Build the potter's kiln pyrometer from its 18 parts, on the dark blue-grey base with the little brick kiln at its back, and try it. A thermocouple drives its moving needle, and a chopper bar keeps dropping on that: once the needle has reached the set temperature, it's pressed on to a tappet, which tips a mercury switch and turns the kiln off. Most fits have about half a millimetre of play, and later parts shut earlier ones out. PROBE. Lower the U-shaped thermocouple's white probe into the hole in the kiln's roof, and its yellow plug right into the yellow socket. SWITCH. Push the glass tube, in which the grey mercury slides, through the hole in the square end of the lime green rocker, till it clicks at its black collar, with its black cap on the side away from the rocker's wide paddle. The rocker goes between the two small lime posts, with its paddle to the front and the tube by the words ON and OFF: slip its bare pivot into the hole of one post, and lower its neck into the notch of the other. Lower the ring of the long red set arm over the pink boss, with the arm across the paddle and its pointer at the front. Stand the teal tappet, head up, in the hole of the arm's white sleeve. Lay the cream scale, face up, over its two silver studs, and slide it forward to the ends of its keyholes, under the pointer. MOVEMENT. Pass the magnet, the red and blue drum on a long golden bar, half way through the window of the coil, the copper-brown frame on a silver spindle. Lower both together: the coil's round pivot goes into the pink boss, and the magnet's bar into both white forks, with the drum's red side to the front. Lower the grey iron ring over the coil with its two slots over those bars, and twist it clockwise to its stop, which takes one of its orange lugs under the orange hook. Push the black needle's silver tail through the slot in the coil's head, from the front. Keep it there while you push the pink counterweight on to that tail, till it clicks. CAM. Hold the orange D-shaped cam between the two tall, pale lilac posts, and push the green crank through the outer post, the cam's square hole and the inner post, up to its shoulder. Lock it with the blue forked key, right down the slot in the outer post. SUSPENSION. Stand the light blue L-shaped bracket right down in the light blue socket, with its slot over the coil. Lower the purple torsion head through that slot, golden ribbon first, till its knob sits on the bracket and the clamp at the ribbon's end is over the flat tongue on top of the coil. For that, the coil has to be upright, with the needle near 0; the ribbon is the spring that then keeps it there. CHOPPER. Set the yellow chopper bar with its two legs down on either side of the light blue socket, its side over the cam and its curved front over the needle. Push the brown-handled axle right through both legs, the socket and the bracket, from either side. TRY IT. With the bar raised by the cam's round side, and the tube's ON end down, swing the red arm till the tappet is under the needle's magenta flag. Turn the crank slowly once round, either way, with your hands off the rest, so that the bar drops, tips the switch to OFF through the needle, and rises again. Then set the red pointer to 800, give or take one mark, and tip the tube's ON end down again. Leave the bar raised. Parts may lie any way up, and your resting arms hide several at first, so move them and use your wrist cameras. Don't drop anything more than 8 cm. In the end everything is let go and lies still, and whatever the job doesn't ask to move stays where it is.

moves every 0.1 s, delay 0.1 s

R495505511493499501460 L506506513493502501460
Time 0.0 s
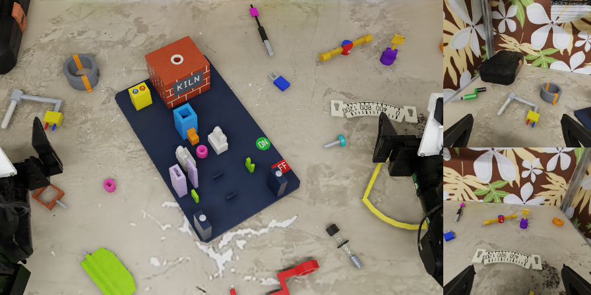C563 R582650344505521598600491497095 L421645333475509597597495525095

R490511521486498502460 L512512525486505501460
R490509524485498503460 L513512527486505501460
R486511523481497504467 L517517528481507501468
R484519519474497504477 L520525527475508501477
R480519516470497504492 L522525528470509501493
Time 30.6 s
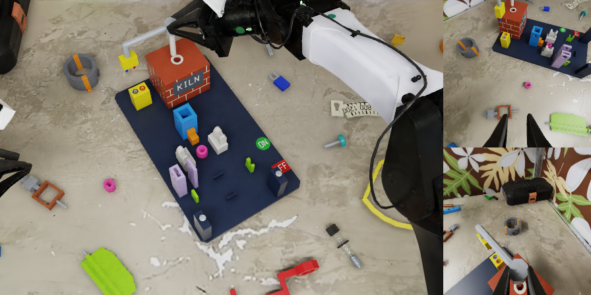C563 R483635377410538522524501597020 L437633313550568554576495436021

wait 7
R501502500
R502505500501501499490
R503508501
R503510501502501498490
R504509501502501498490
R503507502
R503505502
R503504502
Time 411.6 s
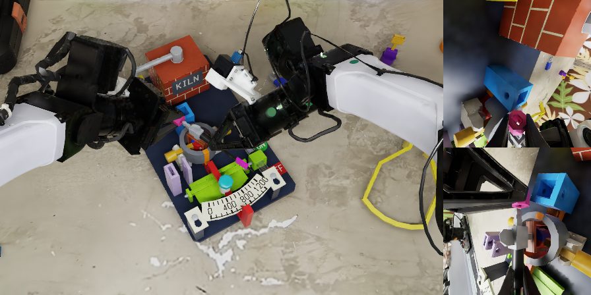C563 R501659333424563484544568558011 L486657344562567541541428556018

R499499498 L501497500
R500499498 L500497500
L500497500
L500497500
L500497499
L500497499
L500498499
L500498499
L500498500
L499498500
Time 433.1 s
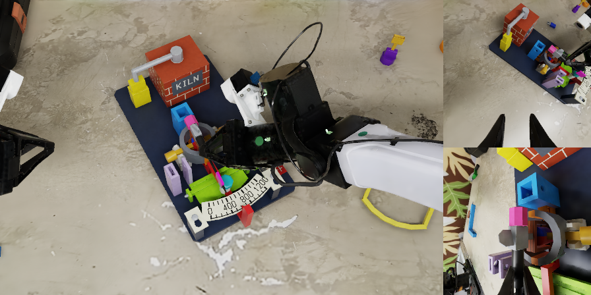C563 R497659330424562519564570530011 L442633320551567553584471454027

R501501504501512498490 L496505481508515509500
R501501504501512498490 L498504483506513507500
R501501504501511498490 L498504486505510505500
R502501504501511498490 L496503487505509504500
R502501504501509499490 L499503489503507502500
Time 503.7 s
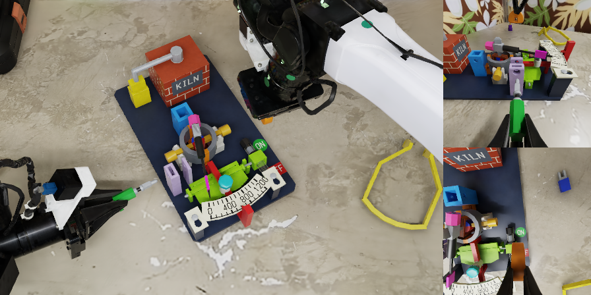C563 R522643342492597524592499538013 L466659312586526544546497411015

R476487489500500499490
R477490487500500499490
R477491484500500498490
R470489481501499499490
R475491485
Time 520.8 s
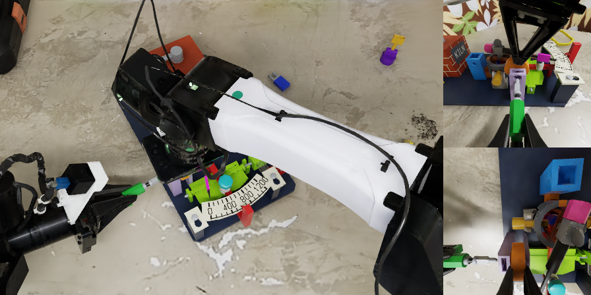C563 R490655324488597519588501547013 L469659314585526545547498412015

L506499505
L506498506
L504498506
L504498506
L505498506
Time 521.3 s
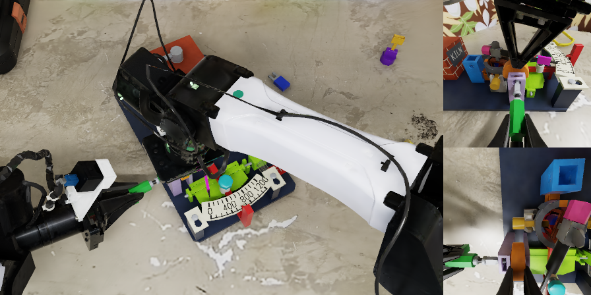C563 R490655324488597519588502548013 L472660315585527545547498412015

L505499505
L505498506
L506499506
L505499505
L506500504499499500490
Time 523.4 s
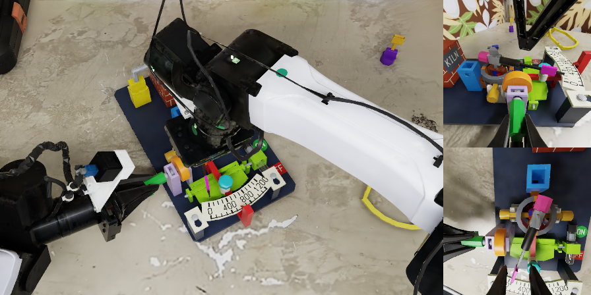C563 R497647325484597517586505550027 L477660318585527545548498412015

R536481507502493507500 L505500503
R523482504502493506500 L504500502
R523480503504493508500 L502500501
R527481504504493508500 L502500501
R536481503504494508500 L502500501
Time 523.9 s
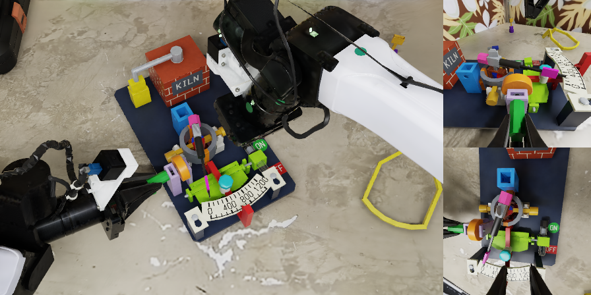C563 R512642330476595518584511553027 L478659319585527546548498412015

R526481504505495507500 L502500501
R526482501507494508500 L502500501
R528484498507493508500 L502500501
R534484496508492508500 L502500501
R526483500507494507500 L502500501
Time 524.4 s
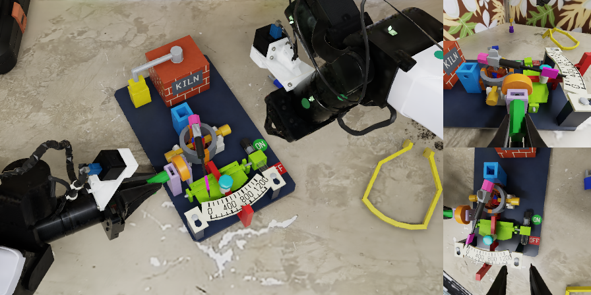C563 R527638331468593520581516556027 L478659319585527546548498412015

R525484498509493507500 L502500501
R526486494510493508500 L502500501
R534489490511493508500 L502500501
R526486494510494507500 L502500501
R523485493513493506500 L502500501
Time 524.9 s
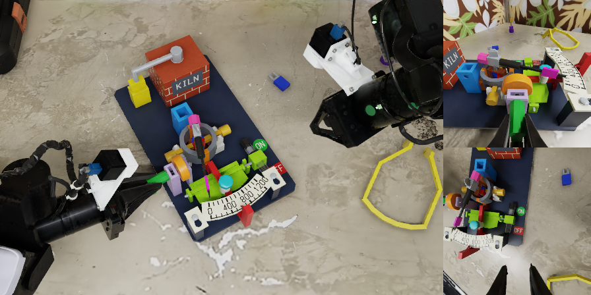C563 R542635330461588528579517559027 L478659319585527546548498412015

R523489490514492506500 L502500501
R531492484515492506500 L502500501
R524490490513494505500 L502500501
R520490489516493504500 L502500501
R518494486517492503500 L502500501
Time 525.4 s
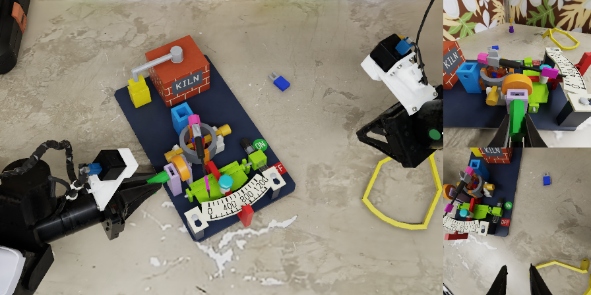C563 R555632326456581539577512562027 L478659319585527546548498412015

R521497482517492503500 L502500501
R518493487516494502500 L502500501
R510493491514494502500 L502500501
R506498492510495501500 L502500501
R506500492507497501500 L502500501
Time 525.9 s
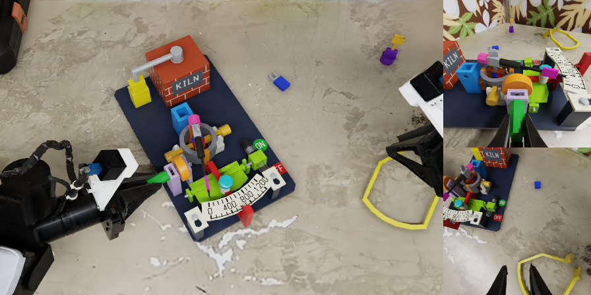C563 R564633321454573550575502566027 L478659319585527546548498412015

R506500493506498501500 L502500501
R504498494506498501500
R502499495505499501500 L502500501
R502499495505499501500 L502500501
R503499495504499502500
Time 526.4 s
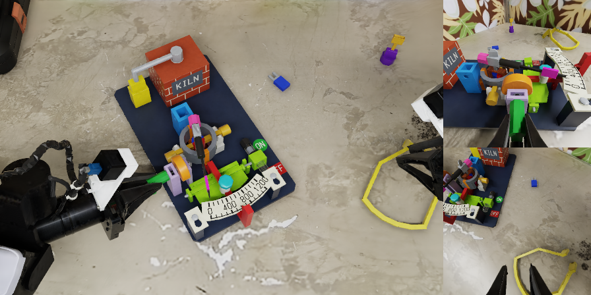C563 R568634318455571554576498565027 L478660319585527546548498412015

R502498497504499502500
R499496499502498502500 L502500501
R496495499501497502500 L502500501
R496494500501497502500 L502500501
R496495500 L502500501
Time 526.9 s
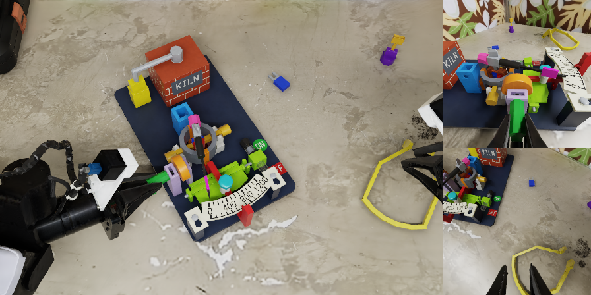C563 R569635317455570556576497565027 L478660319585527546548498412015

R496495500 L502500501
R496495500 L502500501
R496495500 L502500501
R497495500 L502500501
R498495500 L502500501
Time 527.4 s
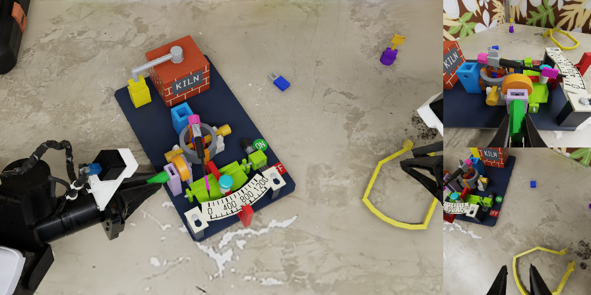C563 R569634317454569556575498566027 L478660319585527546548498412015

R499496501 L502500501
R500498500 L502500501
L502500501
L502500501
L502500501
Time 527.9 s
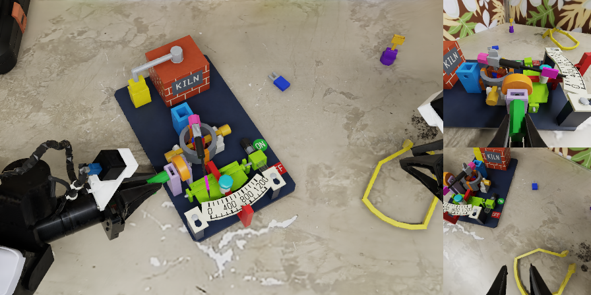C563 R568633317453568555575498566027 L478660319585527546548498412015

R501500516501502500519 L502500500500502500531
R501500531503503499519 L502500500500502500531
R501499545505504499511 L502501500500502499525
R502497540506504498500 L501501498
R500499542507505498500 L496501492499503500500
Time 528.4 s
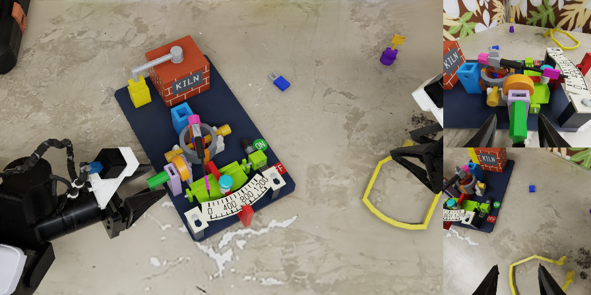C563 R568635323452569555575500566045 L478660319585527546548498412045

R498503544506504499500 L490500487498504500500
R494509548505504499500 L486501482496504501500
R497507538505504499500 L487503483496503501500
R495507537506504499500 L488495484497503501500
R493507539507503499500 L488487487498503500500
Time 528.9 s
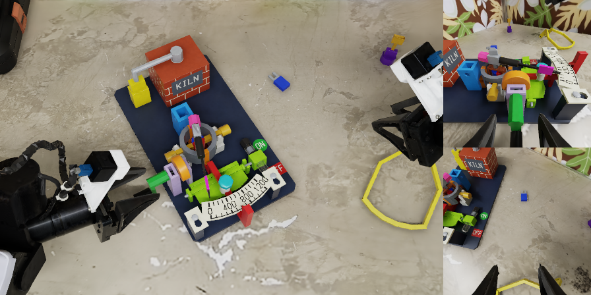C563 R565639338452567557576499565046 L476659317586527543546496411045

R489513544506503500500 L485477488500502500500
R487518545506503500500 L483485485
R485516545507504501500 L481496481496503501500
R484514545508504501500 L479504479494503501500
R489506536507504500500 L486507481494503501500
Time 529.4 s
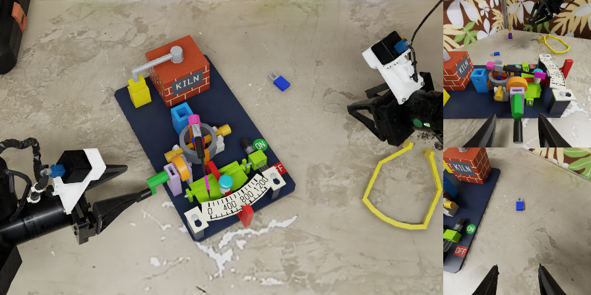C563 R559648350451566557575499566046 L469650314586525544546499411045

R488507534507504501500 L488507484496502500500
R486510534507504501500 L488509488498500500500
R481518537507503501500 L483508491500498500500
R485515529505503501500 L488506492
R486514526505504501500 L494504492
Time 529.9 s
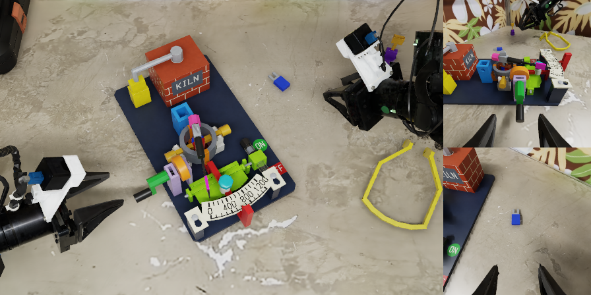C563 R553656361450563559575499566046 L463651312585526546548498412045

R486510525506504501500 L499504492
R484512525506503501500 L499504492
R485515522504503501500 L498504493
R490510517504503500500 L498504493
R493506514504503500500 L499504494
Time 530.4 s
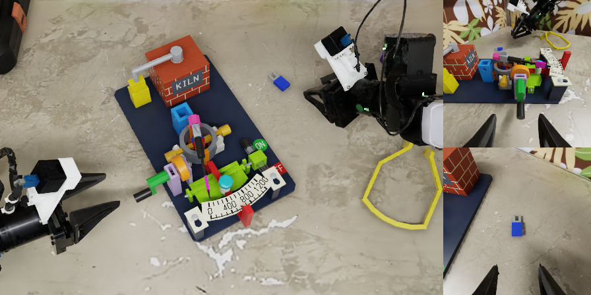C563 R547663366449562559575499566046 L463651311585526546547499412045

R494505512503503500500 L500503495
R494507510502502500500 L500502498
R494509508
R494510507
R494509506501502499500
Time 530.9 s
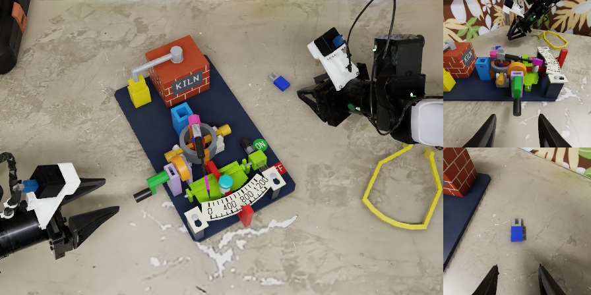C563 R545666369448561560575499566046 L462652310586526545547498412045

R494509507501501499500
R495507507
R496505506
R497503505
R497502505
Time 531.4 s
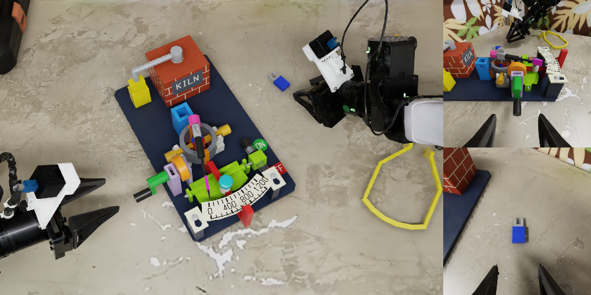C563 R544668369448562559575500567046 L462652310586526545547498412045

R498502504
R498502504
R498502504
R500502503
R501501502
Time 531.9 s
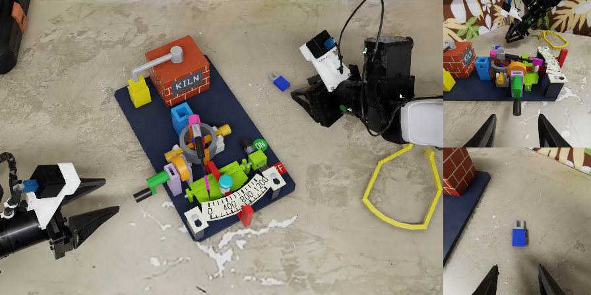C563 R543669370448561560575498566046 L462652310586526545547498412045

hold
hold
hold
hold
R495504505
R491508511500499500500
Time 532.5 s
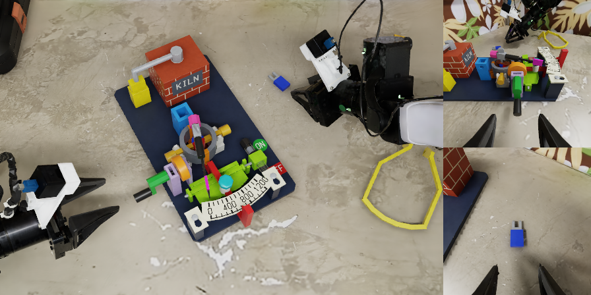C563 R543669371449561561576498565046 L462652310586526545547498412045

R491508511
R491510509
R493508508
R493507509
R493506508
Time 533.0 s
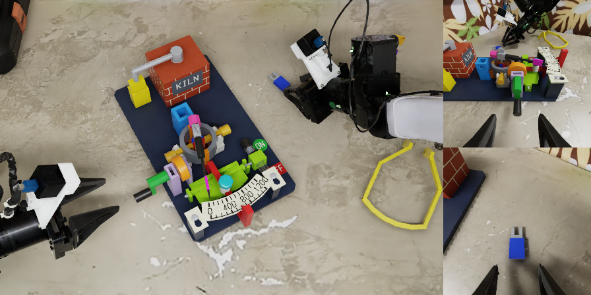C563 R540672374449562560575498566046 L462652310586526545547498412045

R495504505
R495504505
R495504505
R495506506
R495507504
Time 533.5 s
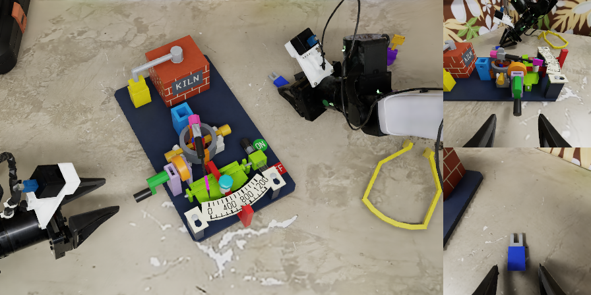C563 R538674376449561560575498566046 L462652310586526545547498412045

R496505503
R497502502
R498500502
hold
hold
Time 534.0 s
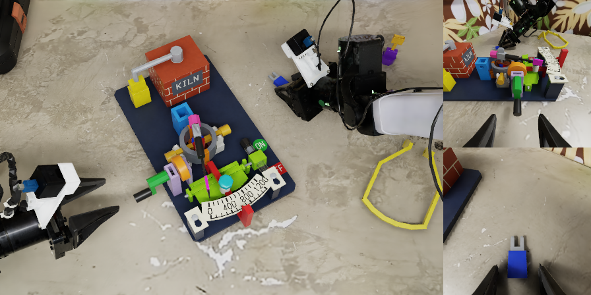C563 R537676377449561560575498566046 L462652310586526545547498412045

hold
hold
hold
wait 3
R500500500500499500460
R500500499500499500460
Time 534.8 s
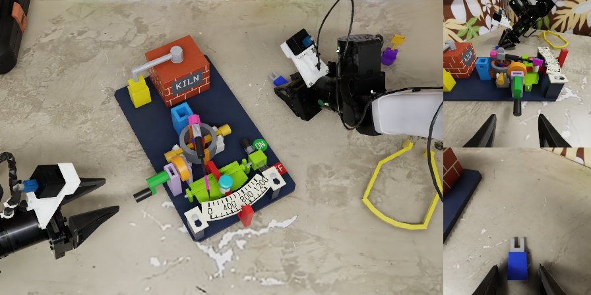C563 R536676378449561560575498566036 L462652310586526545547498412045

R500500499500499500474
R501500499499500500482
R501500499499500500482
R500500499499499500482
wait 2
R501501498
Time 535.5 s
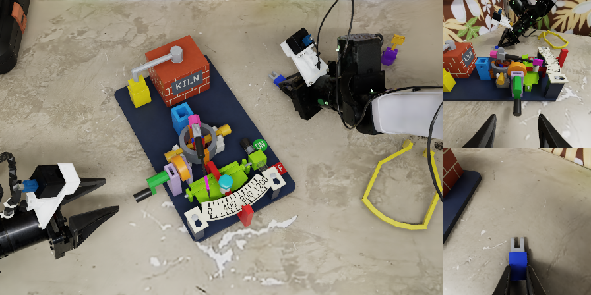C563 R536676378449561560575498566019 L462652310586526545547498412045

R501501498
hold
hold
hold
hold
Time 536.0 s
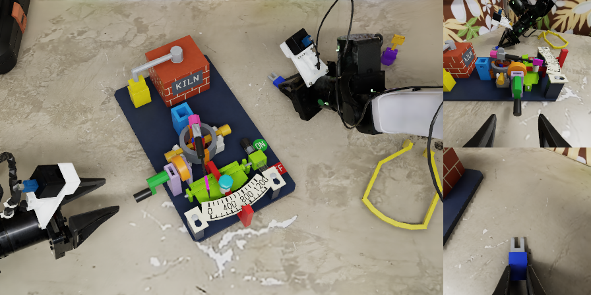C563 R536676377448562559575499567019 L462652310586526545547498412045

hold
R501491497498501500490 L490496511497494504500
R502482494495501501490 L481492522494489508500
R502480493494501501490 L480490525494488509500
R493470492490503506490 L475486524492487511500
R482460494487506511490 L470490518488486513500
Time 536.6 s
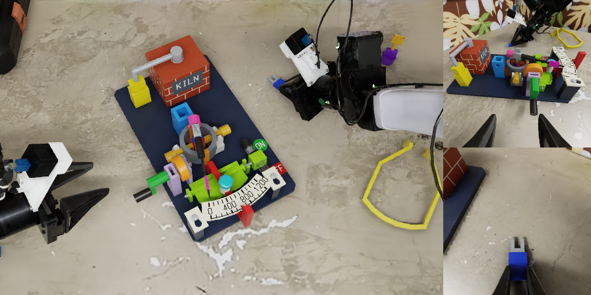C563 R536676376448564556574501567019 L458649315580531551554498416045

R483462497490506511490 L475493511489488511500
R478462495488507513490 L473489503488489513500
R473465490484507515490 L470490495485488515500
R470465488480509517490 L466482488483488516500
R468462487479510517490 L466478479481489516500
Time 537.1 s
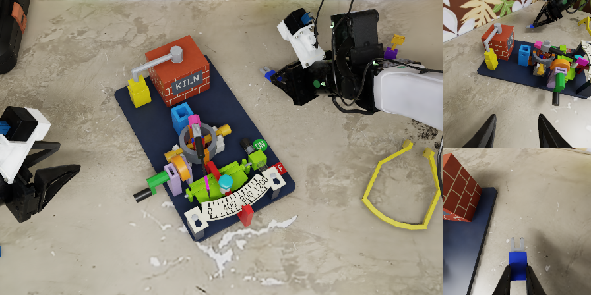C563 R530667374444567548578522559019 L446642321563550559569498428045

R478470489485508513490 L479490476483493511500
R479470487484509512490 L485492474485495508500
R478468486482510513490 L489490474488496506500
R474461485480511514490 L492487481493497504500
R470457484479511514490 L496488488497499503500
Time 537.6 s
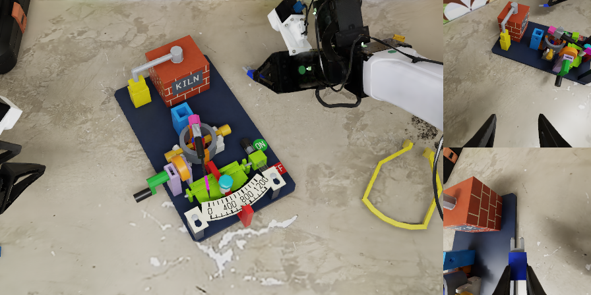C563 R521661370439569538578545543019 L437635316550566556577496436045

R471458480478511513490 L500496491
R474459478477511513490 L501497494
R476461476476511512490 L501495497
R477461475475511511490 L500494499
R477460473475512510490 L501494500
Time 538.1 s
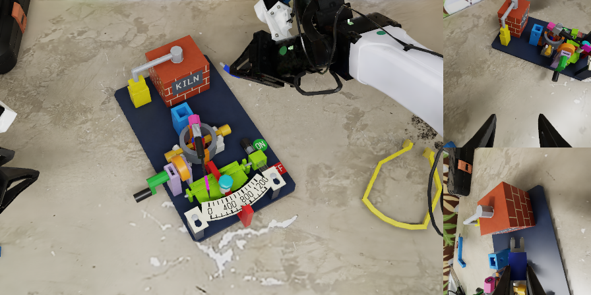C563 R510651364433570526574564518019 L436634313549568554577495437045

R477461472475512509490 L501496500
R478463469474512508490 L501498500
R480463469474512508490
R482463468474512507490
R483464468474512506490
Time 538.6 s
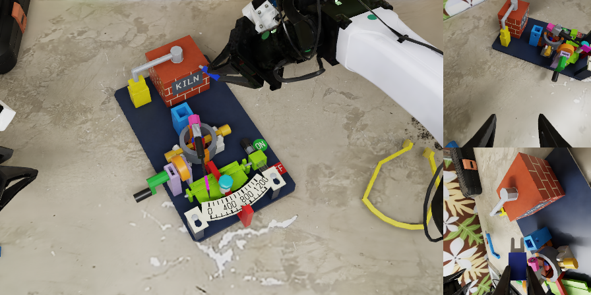C563 R500641355430570514569571487019 L436633313549568555577496437045

R484465466473512505490
R484465466473511504490
R486468464473511502490
R487470464473512501490
R488476463472512500490
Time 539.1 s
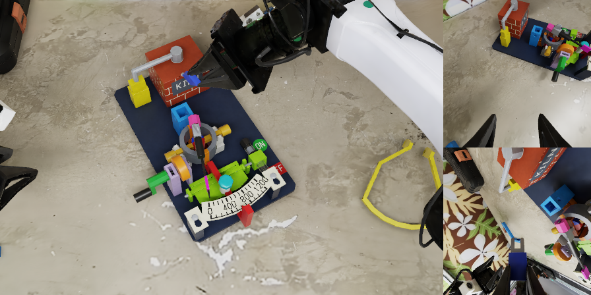C563 R493631344428569501562566457019 L436633313549568555577496436045

R490478463471512499490
R491478463471512498490
R492478464472512497490
R493484464471511495490
R494490464471511493490
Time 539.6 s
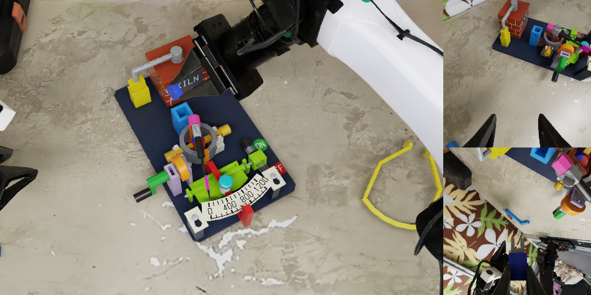C563 R488621332428569489556548432019 L436633313549568555577496436045

R495498466471510491490
R496507468471510489490
R497525475473508485490
R499539482476507482490
R500547488481504483490
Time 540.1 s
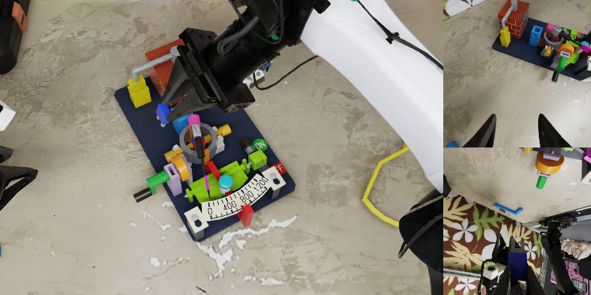C563 R485618322432569478552524418019 L436633313549568555577496436045

R503548492486503484490
R504540494490502486490
R505534495493501488490
R505532495493501489490
R505526494494501491490
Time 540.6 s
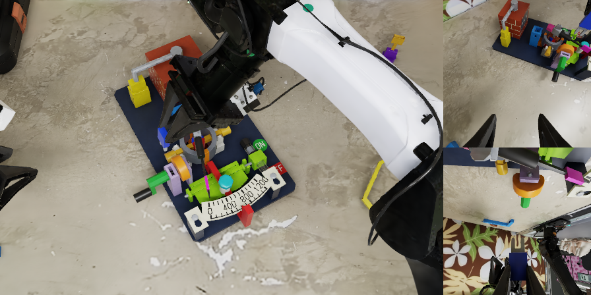C563 R484632321441574468551504414019 L436633313549568555577496436045

R504523494495500492490
R504522494496500493490
R503522494497500494490
R503523494497500494490
R502521495498500495490
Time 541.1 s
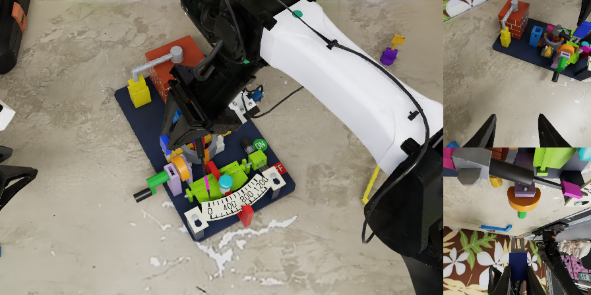C563 R484636321443575466551501414019 L436633313549568555577496436045

R501517497499500496490
R502515497499501496490
R502512496499501496490
R503510496499501496490
R503506496499500496490
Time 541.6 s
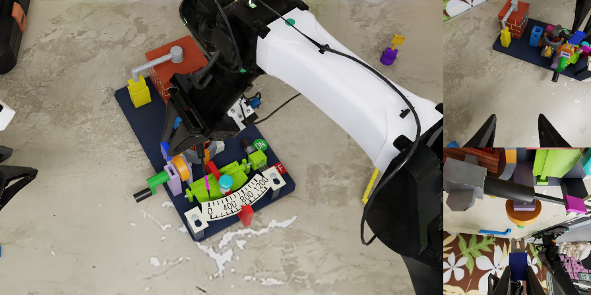C563 R484641321444575465552499414019 L436633313549568555577496436045

R503505495499500496490
R503505495499500496490
R503505495499500496490
R503504495499501497490
R503503496
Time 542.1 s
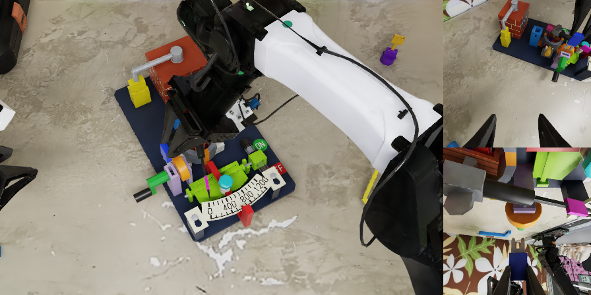C563 R484642321445576466552499414019 L436633313549568555577496436045

R503500498
R500493501
R500492501
R499492501
R499492501
R499493501
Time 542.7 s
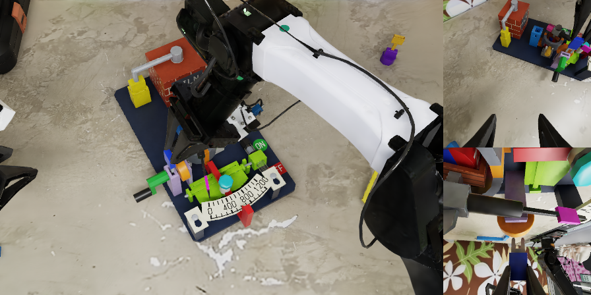C563 R485644320447577464551495414019 L436633313549568555577496436045

R499496501
R499498501
hold
hold
hold
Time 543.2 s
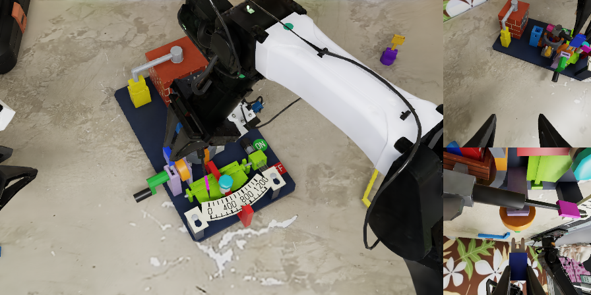C563 R485642320446577466551497414019 L436633313549568555577496436045

R499504501501500500490
R499507502502500499490
R499509503503501499490
R500509500
R500509498502500498490
R500508497
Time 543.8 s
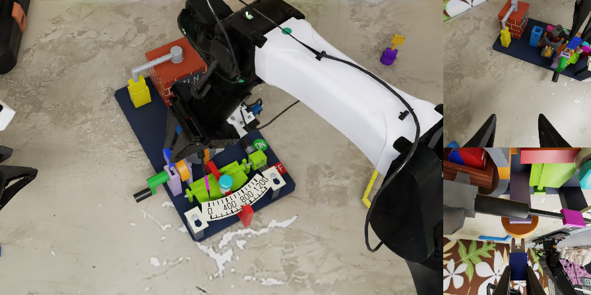C563 R485645320446578467550498414019 L436633313549568555577496436045

R500505498
R501504498
R501502500
hold
hold
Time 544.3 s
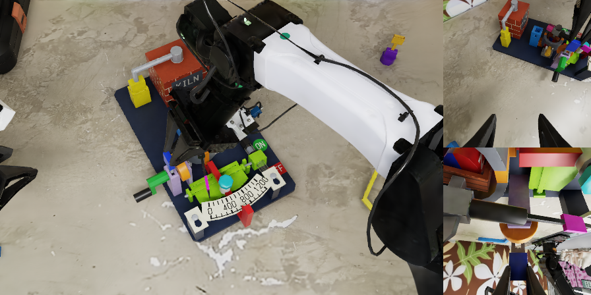C563 R484646320447578468551499414019 L436633313549568555577496436045

R501502499
hold
hold
hold
hold
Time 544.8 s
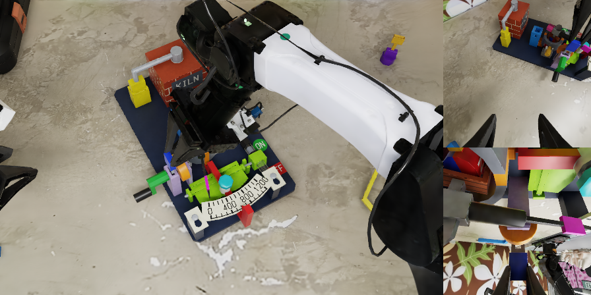C563 R485647320447579468551499414019 L436633313549568555577496436045

hold
R499503500
R499506501500500499490
R499505501
R499507501
R500510501
R500513501500500498490
R500511502
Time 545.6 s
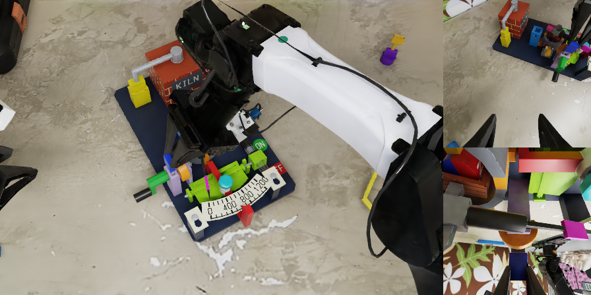C563 R485648319448579469551499414019 L436633313549568555577496436045

R499511501
R500513501
R500515500499500498490
R500512500
R500506500
